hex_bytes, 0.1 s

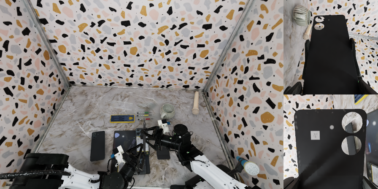R 36 647 313, -92 22 34, 20 97 -11, 78. L 19 643 240, 56 -2 82, -18 -98 10, 78. Camera 831, 2 74 68, 100 -3 0

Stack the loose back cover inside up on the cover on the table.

7FB8047F68008008005498008008008008008005C6
